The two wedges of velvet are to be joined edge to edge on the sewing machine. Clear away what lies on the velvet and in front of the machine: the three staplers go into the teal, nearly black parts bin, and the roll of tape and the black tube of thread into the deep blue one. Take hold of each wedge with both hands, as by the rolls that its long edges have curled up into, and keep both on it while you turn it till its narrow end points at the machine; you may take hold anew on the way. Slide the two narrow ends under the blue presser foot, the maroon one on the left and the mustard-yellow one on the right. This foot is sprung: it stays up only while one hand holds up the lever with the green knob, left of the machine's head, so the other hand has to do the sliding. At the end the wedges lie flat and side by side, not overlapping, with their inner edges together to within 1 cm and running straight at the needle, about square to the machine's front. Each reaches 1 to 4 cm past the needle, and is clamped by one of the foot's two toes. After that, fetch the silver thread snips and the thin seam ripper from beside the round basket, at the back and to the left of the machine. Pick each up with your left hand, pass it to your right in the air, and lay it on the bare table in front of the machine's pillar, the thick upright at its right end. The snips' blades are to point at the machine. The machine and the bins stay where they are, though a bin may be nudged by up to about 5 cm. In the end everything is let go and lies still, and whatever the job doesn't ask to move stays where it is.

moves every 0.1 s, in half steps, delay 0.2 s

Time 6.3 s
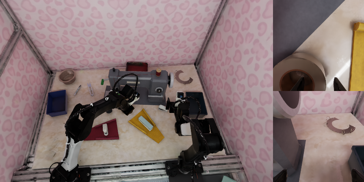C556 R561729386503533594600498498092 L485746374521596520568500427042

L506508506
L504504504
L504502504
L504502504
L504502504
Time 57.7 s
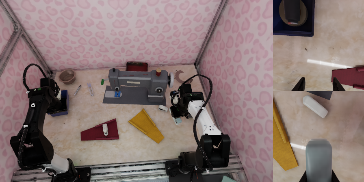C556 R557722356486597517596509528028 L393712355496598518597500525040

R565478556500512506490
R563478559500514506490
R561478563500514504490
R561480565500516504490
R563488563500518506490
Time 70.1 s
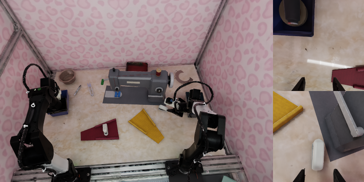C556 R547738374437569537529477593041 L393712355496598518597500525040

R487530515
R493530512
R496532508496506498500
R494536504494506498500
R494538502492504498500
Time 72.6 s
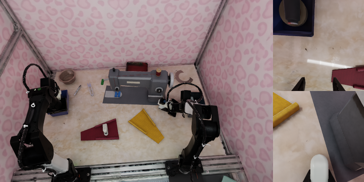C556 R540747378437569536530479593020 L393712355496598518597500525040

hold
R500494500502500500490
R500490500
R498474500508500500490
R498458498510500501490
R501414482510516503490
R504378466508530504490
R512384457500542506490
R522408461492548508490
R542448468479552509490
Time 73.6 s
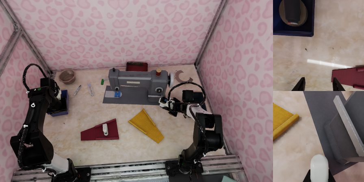C556 R541730375441566547539472587020 L393712355496598518597500525040

R558468473474554509490
R573468486476554507490
R586460497480554505490
R590454511486550503490
R589450517488548503490
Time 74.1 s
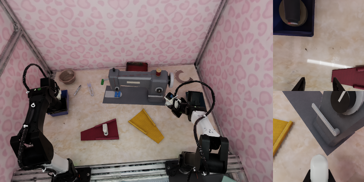C556 R551723371455570555566485574020 L393712355496598518597500525040

R587458521490548503490
R587466525488546503490
R586482535488546503490
R586492541486546503490
R584498549488548503490
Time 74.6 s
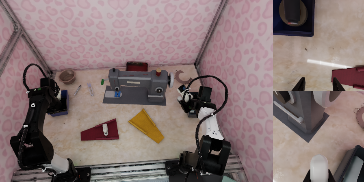C556 R568716376471574560585491552020 L393712355496598518597500525040

R585496553490548503490
R587498557492548502490
R591502557492550502490
R578500548494542500490
R574504540496538500490
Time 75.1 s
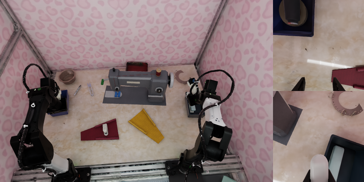C556 R582719385485580558596498528020 L393712355496598518597500525040

R570506534498534498490
R567506530500530498490
R561504527502526496490
R551496527504520496490
R545492526506516494490
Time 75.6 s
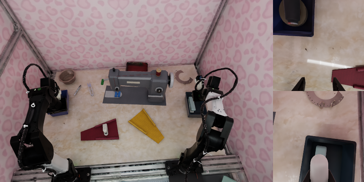C556 R592724389494584553600501508020 L393712355496598518597500525040

R541490524508514494490
R537492522508512494490
R535494520508510494490
R533492520508508494490
R533492520508508494490
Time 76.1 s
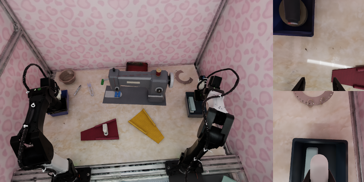C556 R596727390498585552600501502020 L393712355496598518597500525040

R533490520508508494490
R531488520508508494490
R527484519508506494490
R523480519508504494490
R521480519510504495490
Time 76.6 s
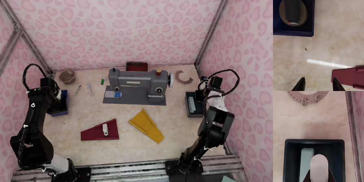C556 R598729391499586551600501499020 L393712355496598518597500525040

R521482517508504494490
R519484515508504494490
R517486513506502494490
R511490511506502496490
R506494506
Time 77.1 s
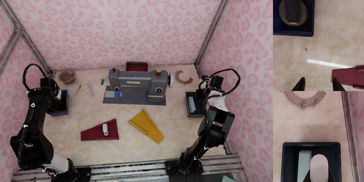C556 R600727392502584554600500498020 L393712355496598518597500525040

hold
hold
hold
hold
R500508496
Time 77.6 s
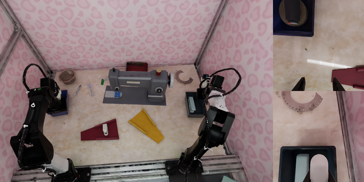C556 R601726393503583555600499497020 L393712355496598518597500525040

R500512496
R500528496
R500544492
R499564490
R499568490
R498560494
R498546498
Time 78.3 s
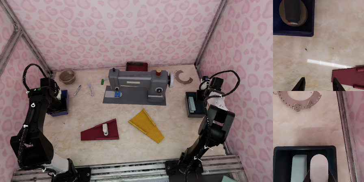C556 R602733393503584555600499496020 L393712355496598518597500525040

R498536498
R496532498
R494530496
R494530494
R494530494
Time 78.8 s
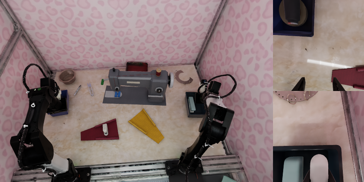C556 R602739393504583556600498496020 L393712355496598518597500525040

R494532494
R494528492
R493522490
R493516490
R492514492
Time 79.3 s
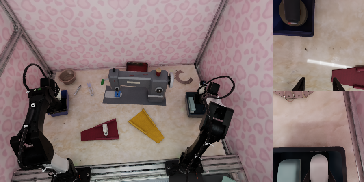C556 R602742393504583556600498496020 L393712355496598518597500525040

R493514490
R493514490496498502514
R493512490496498502509
R494508494496498502508
R496506496
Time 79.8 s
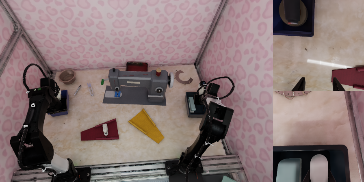C556 R602743393503583556600498496030 L393712355496598518597500525040

R496506496
R496504496
R496504496
R496502498
hold
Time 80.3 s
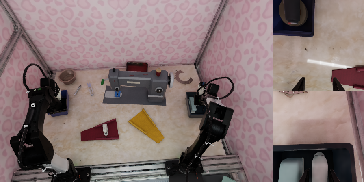C556 R602743393503583555600499496029 L393712355496598518597500525040

hold
hold
hold
hold
hold
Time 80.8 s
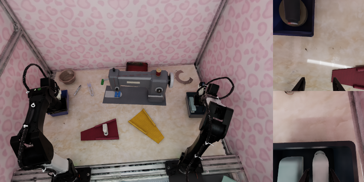C556 R602744392503584554600499497029 L393712355496598518597500525040

R500494504
R502488506
R504474508
R505456510
R504420508
R500390500
R487380485
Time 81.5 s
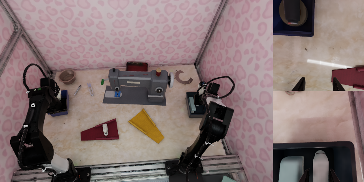C556 R602741392502585552600500497029 L393712355496598518597500525040

R475378473506498496500
R452408455502498498500
R435438446498496500500
R429458444
R427478436494500500505
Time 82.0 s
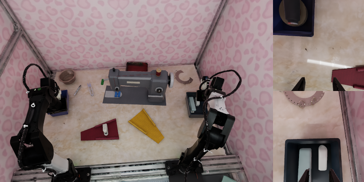C556 R597723388501584554600499499029 L393712355496598518597500525040

R431486436494502498505
R431486438494502498500
R431488440496502496500
R433488442496504496500
R437490443496504496500
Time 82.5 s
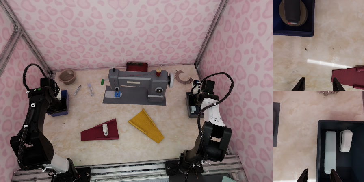C556 R581722377498586550600500504033 L393712355496598518597500525040

R437492445496506498500
R437492447496506498500
R437494449496506498500
R436494453498508496500
R436496455498508496500
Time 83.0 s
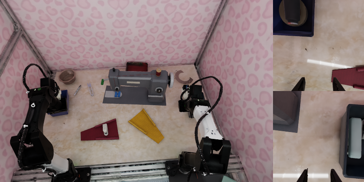C556 R565721367495588547600501509033 L393712355496598518597500525040

R438496459498510496500
R438494465498510498506
R436496468498512498506
R435494472498512498500
R435492476500512496500
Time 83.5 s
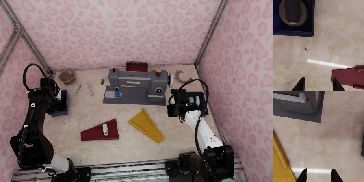C556 R548722360494590543599501513039 L393712355496598518597500525040

R435490482500512496500
R432488490500512496500
R430484494502512498500
R428484494504512498500
R430484492504512498500
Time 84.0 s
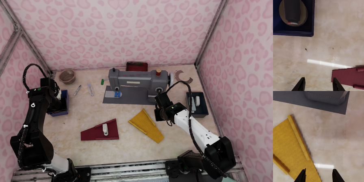C556 R531723354494592538599500516039 L393712355496598518597500525040

R428484492504512498500
R428484494504512498500
R428484494504510498500
R428486494504510500506
R426486492504508500506
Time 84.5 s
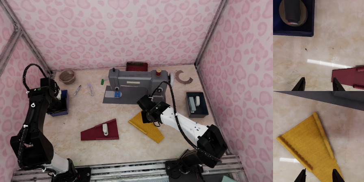C556 R513724350494594534598500517039 L393712355496598518597500525040

R426486492504508498500
R424484492502506498500
R424484492502506498500
R428486492502506498500
R429488488502506498500
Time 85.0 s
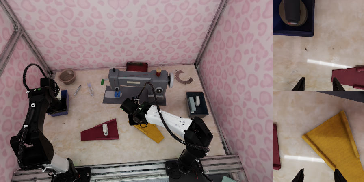C556 R496723347493595531598501519044 L393712355496598518597500525040

R427490488502506496500
R429488488502506496500
R427490488502504496505
R429492486502504496505
R431492484502504496500
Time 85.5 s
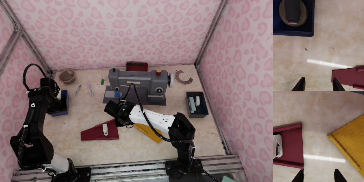C556 R478723344493596529598501520046 L393712355496598518597500525040

R431498482500502496500
R435502482
R441506483500502496500
R457506484
R467506486500502496500
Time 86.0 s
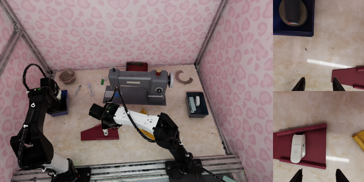C556 R461725341492596527598502522048 L393712355496598518597500525040

R475504489
R476504491
R480504491500502496500
R484502491
R486500493
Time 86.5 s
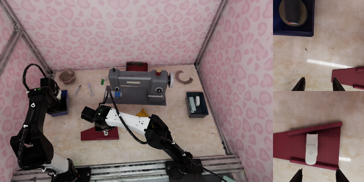C556 R454727339493597525597501523048 L393712355496598518597500525040

R490502491
R490504491
R488504491
R490502495
R496498498
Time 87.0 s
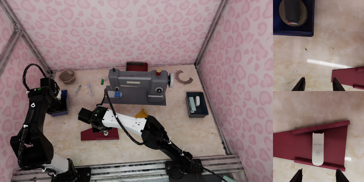C556 R452729338493597524597501523048 L393712355496598518597500525040

R500496498
R500494500
R500494500
R500494500
R500494500
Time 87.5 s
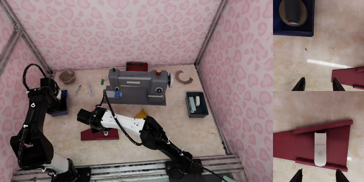C556 R450729337493597524597501523048 L393712355496598518597500525040

hold
R504498504
R504500506
R502500504
hold
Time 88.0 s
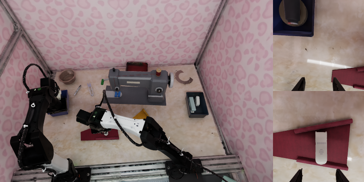C556 R450728337494597525598501522048 L393712355496598518597500525040

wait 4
R500508502
R500514502
R502532504498502500500
R502552506
R501562510
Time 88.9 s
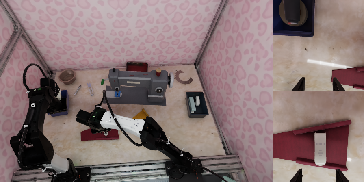C556 R450729337494596526598500522048 L393712355496598518597500525040

R497562514498504502500
R495554514
R495540514
R497532514
R497528514
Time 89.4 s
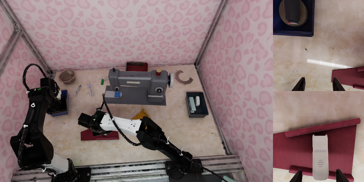C556 R450739337496597526598499522048 L393712355496598518597500525040

R501530512
R503534512
R505532510
R505530510
R506528508
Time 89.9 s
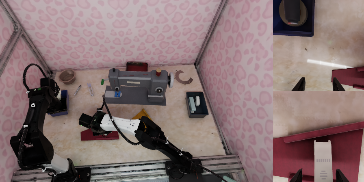C556 R449742339494596526598500521048 L393712355496598518597500525040

R506524506
R506520506
R506516506
R508514504
R508514504
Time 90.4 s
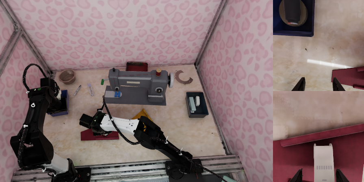C556 R449744339494596526598500521048 L393712355496598518597500525040

R508514504
R508510504
R504506502
hold
R498502496
